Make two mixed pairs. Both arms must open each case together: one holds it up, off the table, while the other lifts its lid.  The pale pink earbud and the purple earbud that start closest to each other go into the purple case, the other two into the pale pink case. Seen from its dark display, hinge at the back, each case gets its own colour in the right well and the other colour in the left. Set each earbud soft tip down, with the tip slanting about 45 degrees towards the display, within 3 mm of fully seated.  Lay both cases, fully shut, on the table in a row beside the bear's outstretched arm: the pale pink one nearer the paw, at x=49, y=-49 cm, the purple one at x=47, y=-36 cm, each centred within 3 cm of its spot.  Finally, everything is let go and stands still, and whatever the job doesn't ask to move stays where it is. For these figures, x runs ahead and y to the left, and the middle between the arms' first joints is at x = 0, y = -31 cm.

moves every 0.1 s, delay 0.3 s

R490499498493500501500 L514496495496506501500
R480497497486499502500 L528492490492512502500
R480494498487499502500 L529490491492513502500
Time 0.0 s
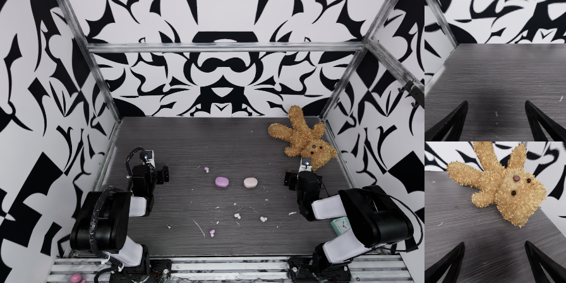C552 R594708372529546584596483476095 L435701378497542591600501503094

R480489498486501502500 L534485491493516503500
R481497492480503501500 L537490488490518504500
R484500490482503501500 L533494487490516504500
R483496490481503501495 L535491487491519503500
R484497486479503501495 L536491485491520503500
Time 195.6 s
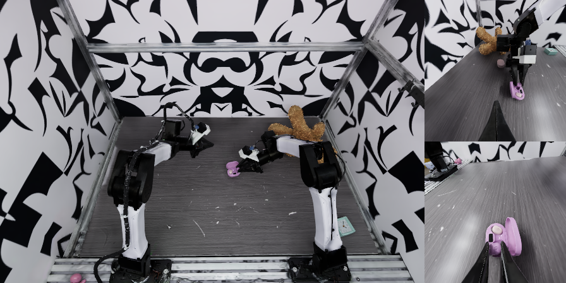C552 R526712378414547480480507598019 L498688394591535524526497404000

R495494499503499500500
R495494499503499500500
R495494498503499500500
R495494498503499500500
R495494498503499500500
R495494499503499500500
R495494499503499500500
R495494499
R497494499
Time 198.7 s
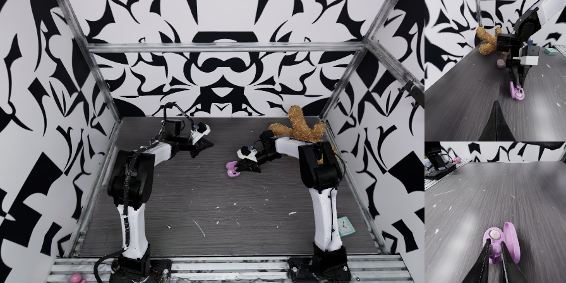C552 R524712378413546481480502598019 L498688394591535524526497404000

R501510499
R501510499
R501510499
R501510498
R501510499
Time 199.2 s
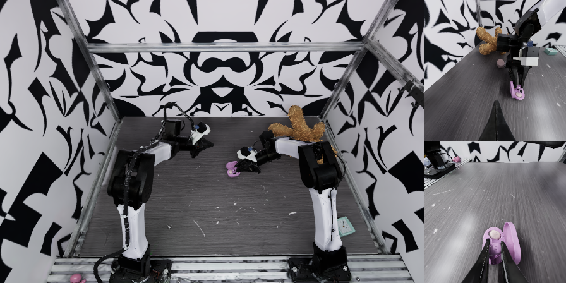C552 R524712378413546481480502598019 L498688394591535524526497404000

R501510499
R501510499
R501510499
R501510499
R501510499
R501510499
R501509499
R501509499
R501509499
R501509499
R501509499
R501508499
R501506499
R501503500
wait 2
R500501500500500500514
R500501500500500500508
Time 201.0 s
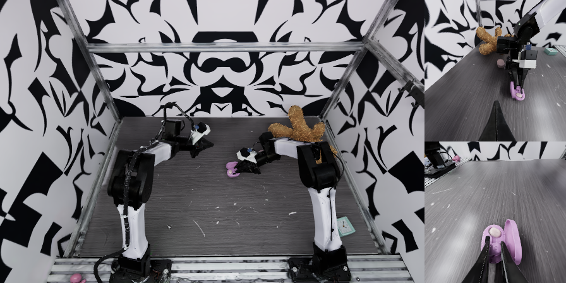C552 R524714378414546481480503598019 L498688394591535524526497404000

hold
hold
hold
hold
hold
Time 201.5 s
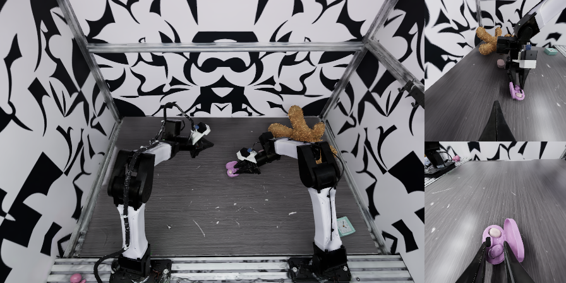C552 R524715378414546481480503598028 L498688394591535524526497404000

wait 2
R500494500
R500487500
R501481500
R500475500
R508465502
R516455505503500500500
R521442506504502499500
R524433506505504498500
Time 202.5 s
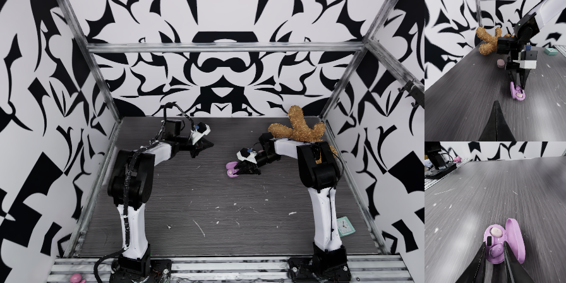C552 R524715377414546479480506598028 L498688394591535524526497404000

R517441503504509493505
R508455499503514489505
R502471496501519486508
R499482497500522485505
R496486503501524486507
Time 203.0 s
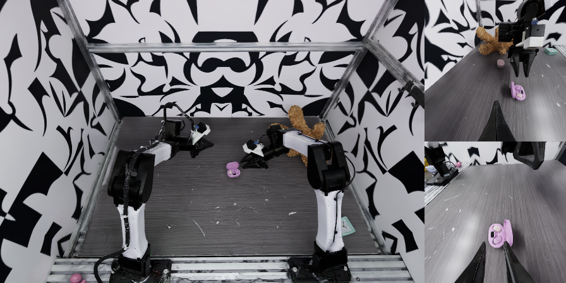C552 R530701378415550483485507599031 L498688394591535524526497404000

R496485508503527487505
R497484510505528488507
R498482512507530490505
R497480513509530492507
R498479514510531493505
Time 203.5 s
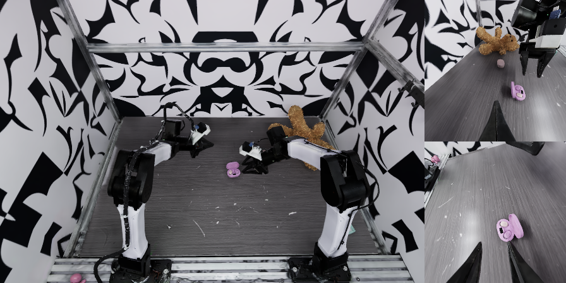C552 R530700371425566498511514598042 L498688394591535524526497404000

R498478515511532495508
R498477516512532497505
R499476516514533499507
R499474517515533501505
R498472517517533503508
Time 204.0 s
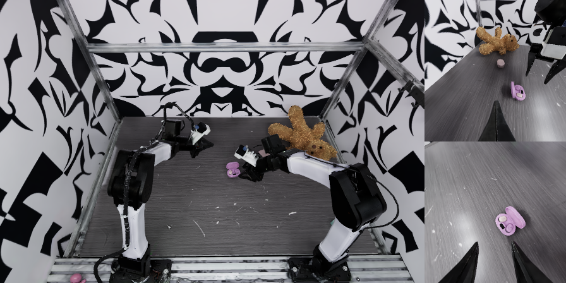C552 R528701368437576518539510591052 L498688394591535524526497404000

R498470518518533505505
R498469519520533507507
R498468519521533508505
R498468519522532510508
R498466518523532512505
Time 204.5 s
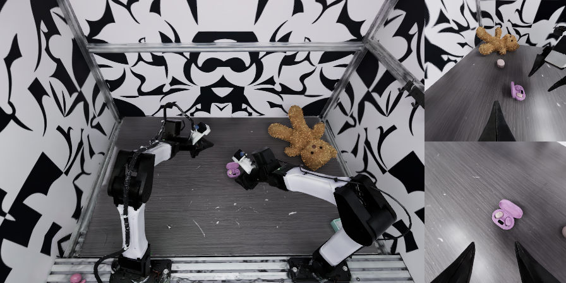C552 R527704365455578543569500572064 L498688394591535524526497404000

R498467518525532515507
R498468518526531516505
R498478518526529517506
R499488518523526517500
R501489517519521514500
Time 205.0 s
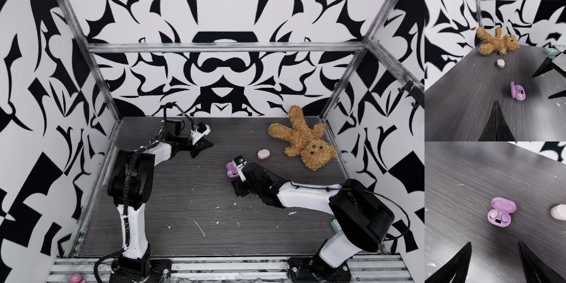C552 R525706363470570565587492548075 L498688394591535524526497404000

R500486517516515513500
R497480518515511513500
R497483516513508511500
R497487513511506509500
R497487511510505508500
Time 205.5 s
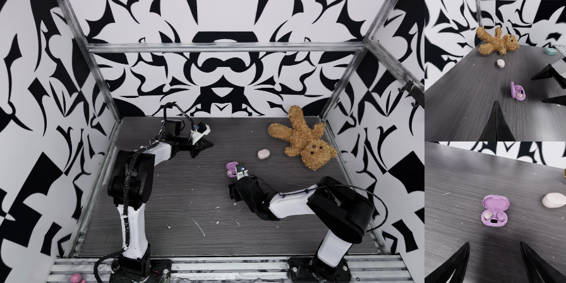C552 R526711363481559579596493528079 L498688394591535524526497404000

R497485511510504508500
R496485511509504507500
R496486511509504507500
R497486510508504506500
R497483510508504506500
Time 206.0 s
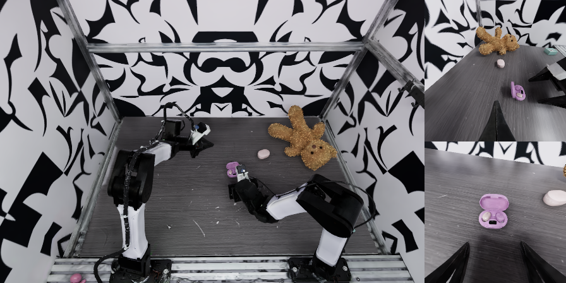C552 R526714364481556581596495526079 L498688394591535524526497404000

R497481510508504506500
R497480510509504507500
R497480510508504506500
R498481509508504506500
R498481509508504506500
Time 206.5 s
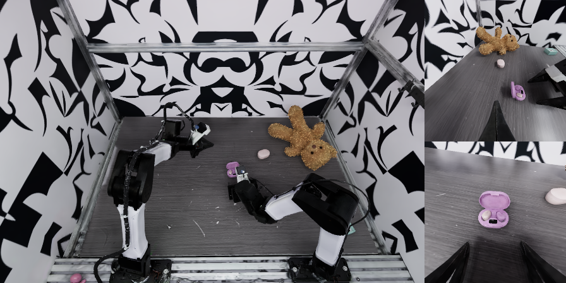C552 R525716365481555581597495526079 L498688394591535524526497404000

R498481509508504506500
R498481509508504506500
R498481509508504505500
R498481509507504505500
R498482509507504505500
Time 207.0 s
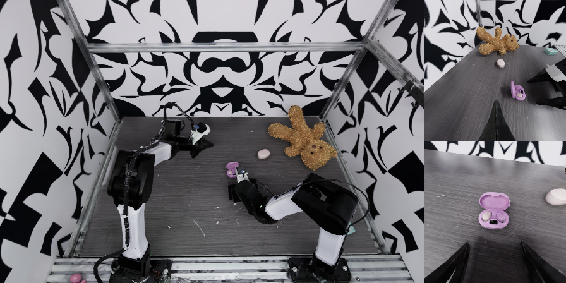C552 R525716365481555582597496526079 L498688394591535524526497404000

R498482509507504505500
R498482509507504505500
R498482509507504505500
R498482509507504505500
R497482508507503505500
R497485506506502505500
R497488505504501504500
R498491503503501503500
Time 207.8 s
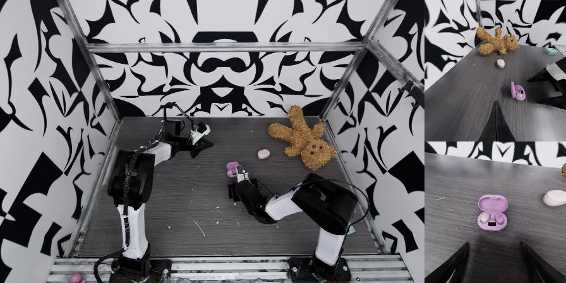C552 R526715366482553583597496524079 L498688394591535524526497404000

R498493502
R498493502
R498494502
R498494502
R498494502
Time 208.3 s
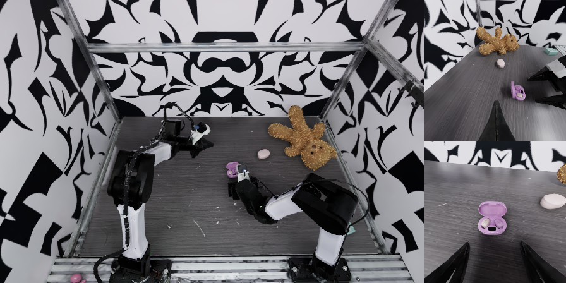C552 R525713367482550585598497522079 L498688394591535524526497404000

R498494502
R495501508501501502500
R493507513501502502500
R492512516501503501500
R493511517501503501500
R495506516501503501500
R496502516502503502500
R498501515502503502500
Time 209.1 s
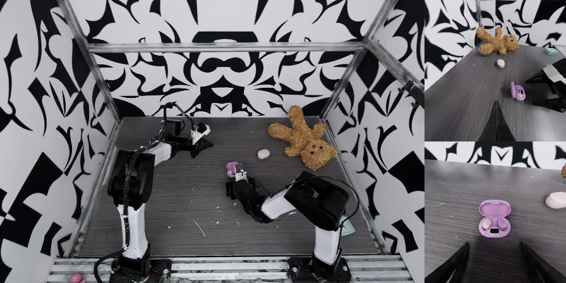C552 R524716368483550585598498521079 L498688394591535524526497404000

R500502513501502502500
R500502512
R499502513
R498502514
R498502511
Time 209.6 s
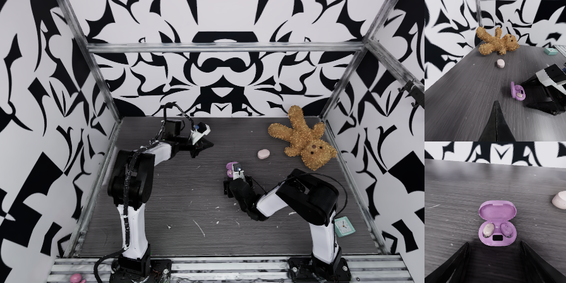C552 R522719372484549586598498519079 L498688394591535524526497404000

R499501508
R499501506
R499502505
R499502505
R498501505
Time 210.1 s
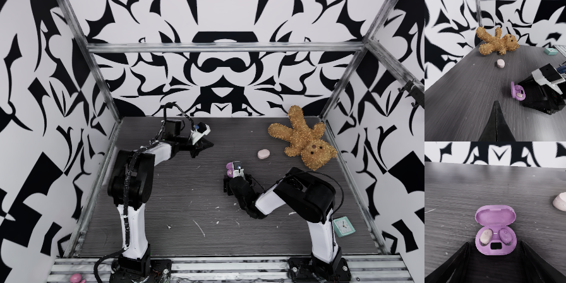C552 R522719374485548586598499518079 L498688394591535524526497404000

R499502505
R499502505
R499501505
R499501505
R499501505
R499502505
R499501505
R498501504
R498502502
R498502502
R498502502
R498502502
R498501502
R498501502
R499501501
hold
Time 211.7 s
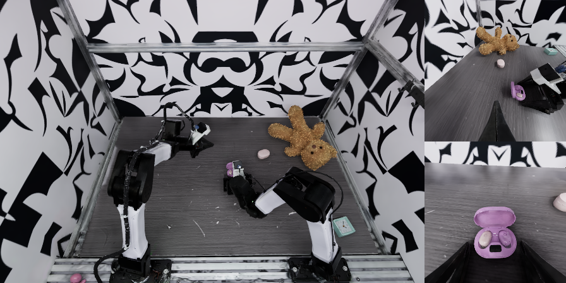C552 R522719375485548586598499518079 L498688394591535524526497404000

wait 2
R500501501500500499494
R500501501500500499494
R500501500500500499488
R501501500500500499488
R501501500500500499488
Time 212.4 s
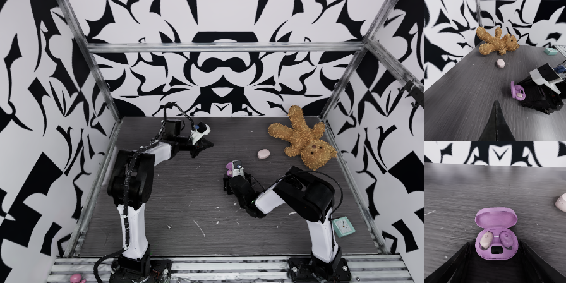C552 R521719375484548586598500518077 L498688394591535524526497404000

R501501500500500499488
R501501500500500499488
R501501500500500499488
R501501500500500499494
R501501500500500499494
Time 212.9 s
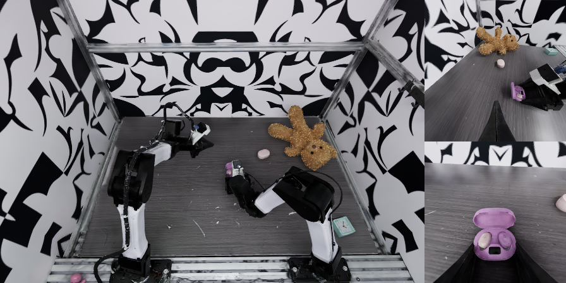C552 R521719376484548586598500518059 L498688394591535524526497404000

R501501500500500499494
R501501500500500499504
R500486501
R499471502500500501500
R499461503
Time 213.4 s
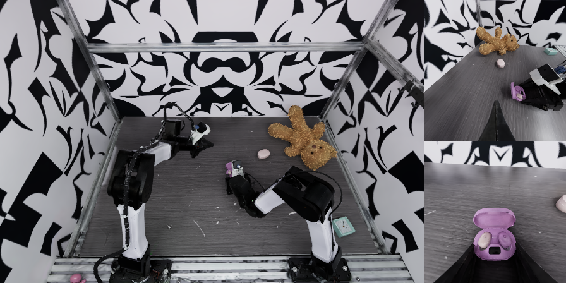C552 R521719376484548586598499519058 L498688394591535524526497404000

R499456505499493501500
R498456509497487500500
R499466510496481499500
R498474508495477498500
R494479505496474499500
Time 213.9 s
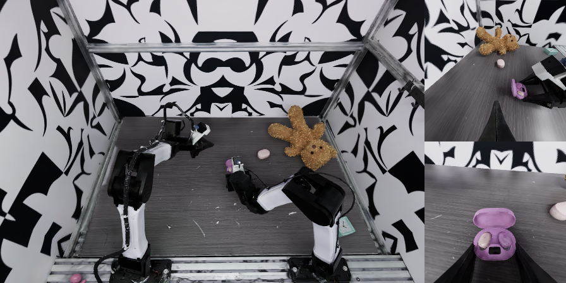C552 R521712377483550585598498521058 L498688394591535524526497404000

R491478504497472500500
R489474505500471503500
R488470505502470504500
R487469504504472505500 L510501502
R486470501505475506500 L518502504
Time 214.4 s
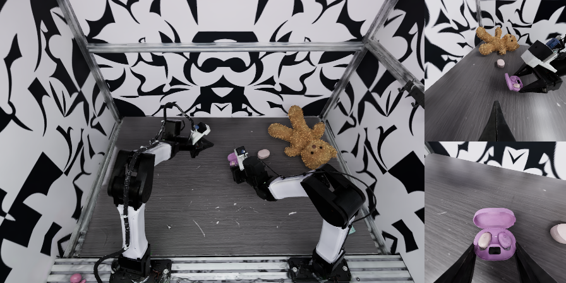C552 R525709382466557575590498543058 L498688394591535524526497404000

R486471499506479506500 L523502507
R487474499505482505500 L524503509
R489476499505487504500 L517502508
R491479500505489504500 L511503508
R493484499504491504500 L509504508
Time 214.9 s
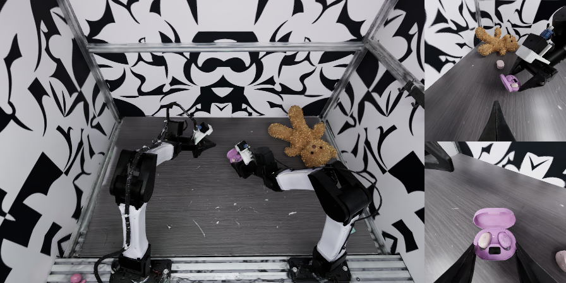C552 R524706385447556563577500564058 L502688395591534523525497403000

R494486500504491504500 L510506508
R494487502504492504500 L512507507
R494488503504492504500 L511506507
R493490503504492504500 L511505508
R494490503504493504500 L509503508
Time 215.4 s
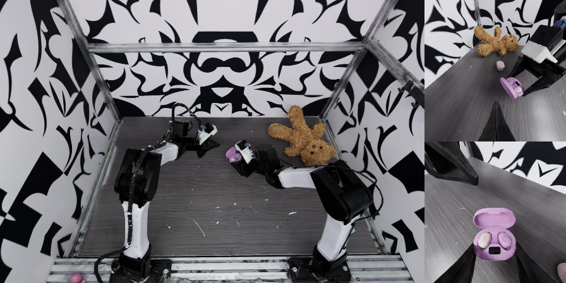C552 R524704385440554559570500571058 L505690396591535523526496403000

R493489502504494504500 L508501507
R493487502504496504500 L506500506
R493487502504497504500 L505499505
R494487502504497504500 L504499505
R494488502503498503500 L504500505
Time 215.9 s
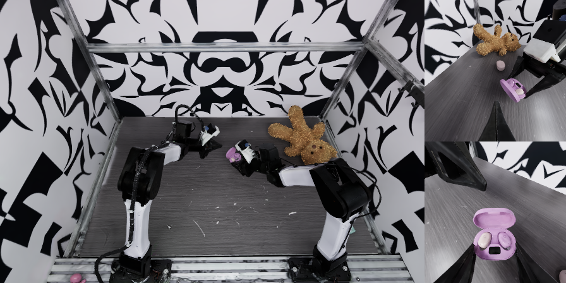C552 R524704385436553555566501575058 L508692396591535523526496403000

R494489501503498503500 L504500504
R495489501503498503500 L504500505
R495489502503498503500 L504500505
R495489502503498503500 L504500504
R495489501502498503500 L504500504
R495489501503498503500 L504500504
R495489501503498503500 L504500504
R495489501502498503500 L504500504
R495489501502498503500 L504500504
R495490501502498503500 L503500503
R495490501502498503500 L501500502
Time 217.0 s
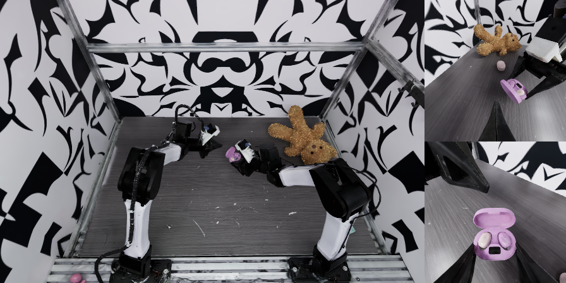C552 R523704386435552556565500576058 L508692397591535523526497404000

R495489501502498503500
R495489501502498503500
R495490501502498503500
R495490501502498503500
R495490501502498503500
R495490501502498503500
R495490501502498503500
R496490502502499502500
R497491502502499502500
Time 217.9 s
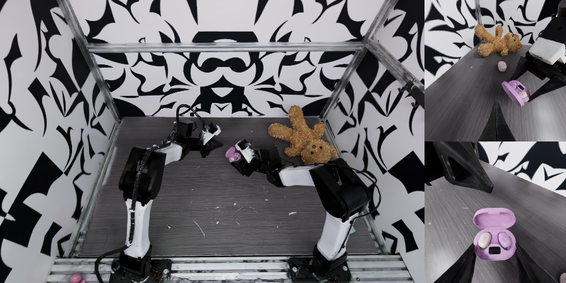C552 R523704385434551555565501576058 L509692398591535524527498404000

R498493501
R499495500
R499495500
R499496500
R500496501
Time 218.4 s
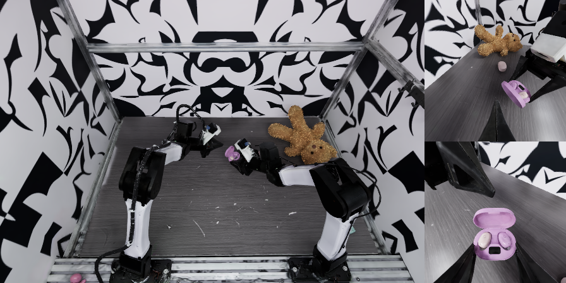C552 R522702386433550555564501577058 L509692398591535524527498404000

R500496501
R500496500 L508500493
R500496501 L516499487
R500496501 L521498481
R500496501 L522496477
R500496501 L518493480
R500496501 L515488484
R500496501 L513489485503498499500
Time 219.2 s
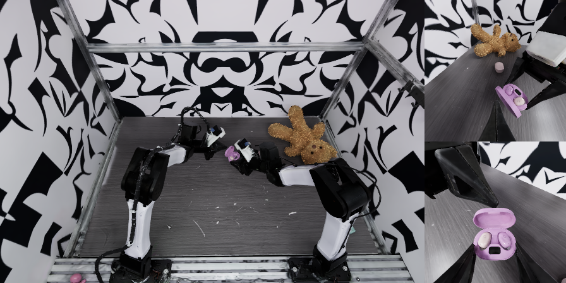C552 R522702386433550555563501577058 L514694394591536523526497403000

R499496500 L515494482
R498496500 L512495483
R498496500 L508495486
R497495500 L502494490
R497494500 L499495491
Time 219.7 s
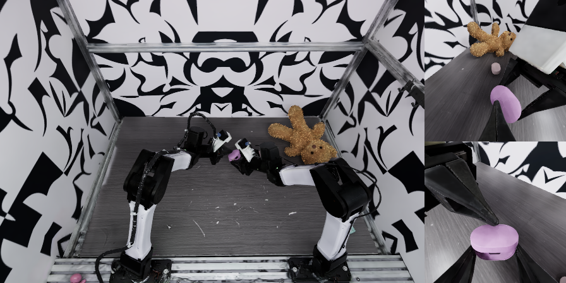C552 R523702386433550555564501577058 L520695391590536526528498404000

R497494500 L490489485
R497494500 L481482478
R500498505501507500500 L473475472
R503501510500515499500 L471470471
R507506514499522498500 L477474480501502499540
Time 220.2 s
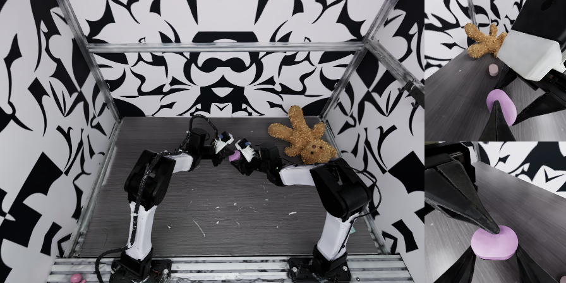C552 R523703386433550555564501577058 L521695388590535525528498404000

R508510515498526498500 L486483485501503500540
R511514517498528498500 L494494488500503500538
R514518518499530499500 L496499488499503500516
R516525519500530500500 L496497489499503500508
R517529518502529501500 L497496489
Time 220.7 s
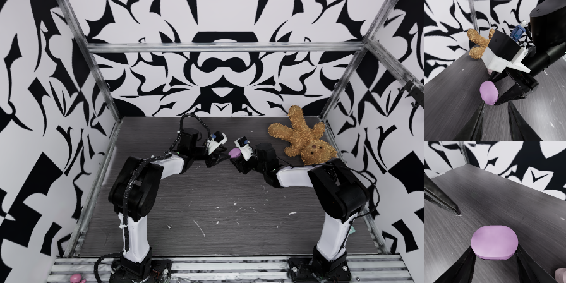C552 R523702389443550565575500566058 L514687383590535527529498404042

R514534514502522501500 L497496489
R511536510503515501500 L497495490
R508527506503510501500 L497495490
R505519504503507501500 L497495490
R503508502502505501500 L497495490
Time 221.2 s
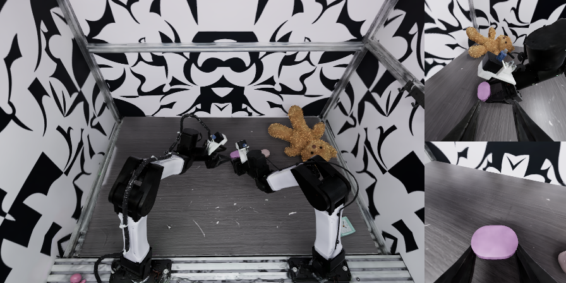C552 R526714394464551578590500543058 L514688383590536526529497404054

R502503501502504501500 L497495490
R502504499501503500500 L497495490
R503506498 L497494491
R503508497499503499518 L497493494
R503509497499503498518 L498495498
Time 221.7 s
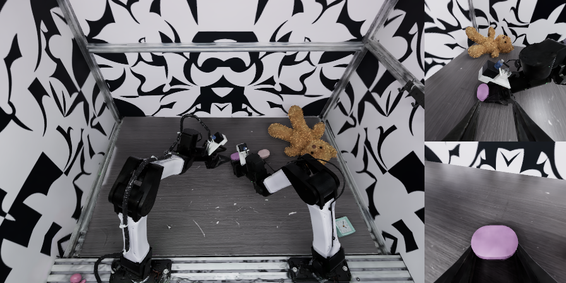C552 R527718396466548581592500538058 L514688382590536525528497404054

R504510496498503498513 L498498499
R504511496498503498500 L498500500
R504511496498502498500 L498500500
R504511496498502498500 L498500500
R504512495497502498500 L498500500
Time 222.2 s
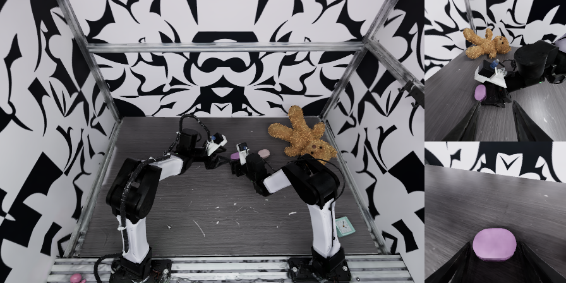C552 R527717397466547582592500538075 L514687380591535524526497404054

R504512495497503497500 L498500500
R505503491497503497500
R507494488497502497500
R510485480497502498500
R513478474497502498500
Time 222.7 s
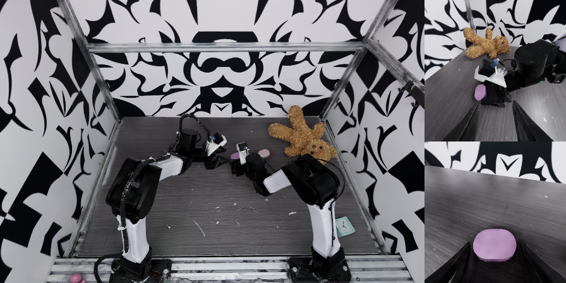C552 R526717397466546582592500538076 L514687380590535524526497404054

R512479474497503498500
R511486476497503497500
R512496476495503496500
R514503476494503496500
R514504479494503496500
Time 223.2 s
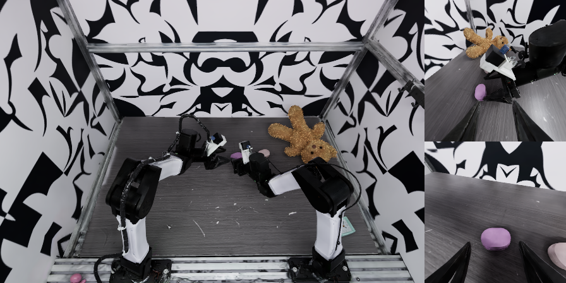C552 R528707392465544583592501538076 L513687380590535524526497404054

R512503482495503497500
R511503483496503497500
R510504482496503496500
R510504482496503496500
R511503483496503497500
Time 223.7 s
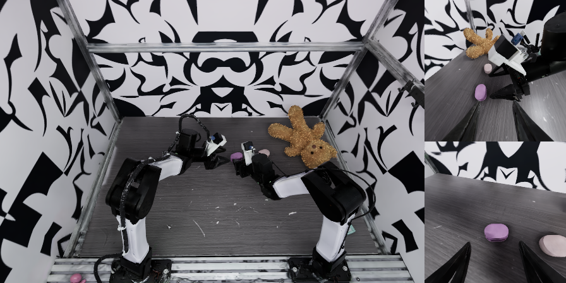C552 R529704388465545582592501538076 L513687380590535524526497404054

R511505486496503497500
R510507488496503497500
R509509490496503496500
R509510490496503496500
R509509490496503497500
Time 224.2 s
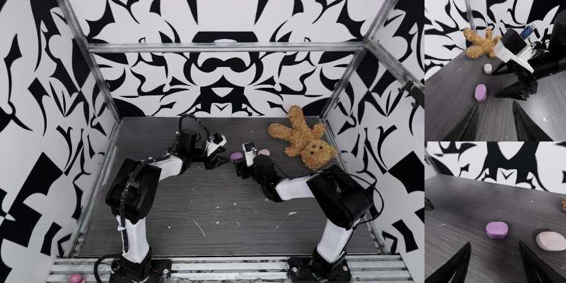C552 R530702385465545582592501538076 L513687380590535524526497404054

R509509490496503497500
R509509490496503497500
R509509490496503497500
R508509490496503497500
R509509490496503497500
R507507492497502497500
R506505493498502497500
R505505494498502498500
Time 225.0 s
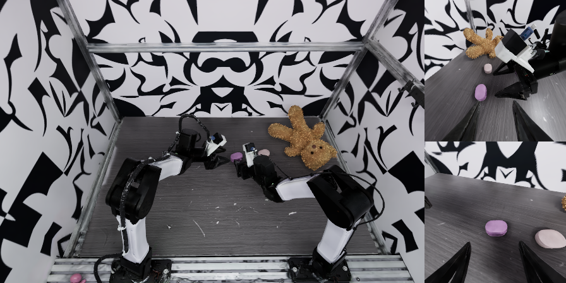C552 R531702385466546582593501538076 L513687380590535524526497404054

R505505494498501498500
R505505494498501498500
R505505494498501498500
R505505494498501498500
R505505494498501498500
R505505494498501498500
R504504495
R503502497
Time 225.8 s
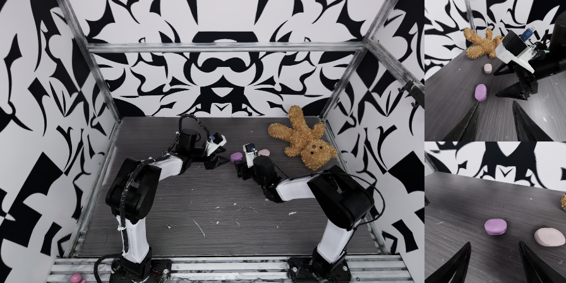C552 R531703384467547582593500537076 L513687380590535524526497404054

R502501498
hold
hold
hold
hold
